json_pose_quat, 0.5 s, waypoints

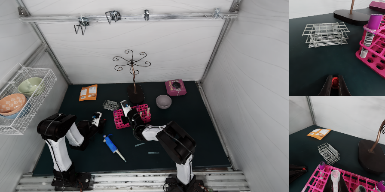R 384 59 139, 77 58 -25, 60 -80 0, 10. L 369 214 12, 85 -38 -36, -41 -91 1, 13. Camera -112 -110 876, 64 5 -77, 6 -100 -1
{"right": {"position": [0.384, 0.059, 0.139], "rotation": [0.194, -0.751, -0.248, -0.580], "gripper": 0.010}, "left": {"position": [0.369, 0.214, 0.012], "rotation": [0.119, 0.807, -0.170, 0.553], "gripper": 0.013}}

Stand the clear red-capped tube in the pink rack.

{"right": {"position": [0.385, 0.061, 0.125], "rotation": [0.205, -0.735, -0.234, -0.603], "gripper": 0.000}, "left": {"position": [0.366, 0.214, 0.008], "rotation": [0.120, 0.811, -0.169, 0.547], "gripper": 0.034}}
